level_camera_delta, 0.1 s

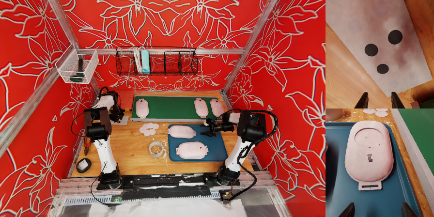R 297 815 472, -85 51 13, 11 -7 99, 58. L -302 809 538, 1 100 3, 54 -2 84, 31. Camera 856, 2 78 63, 100 -2 0

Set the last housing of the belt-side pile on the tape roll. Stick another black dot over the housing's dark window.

R492498490494496506501 L494507506497495500499
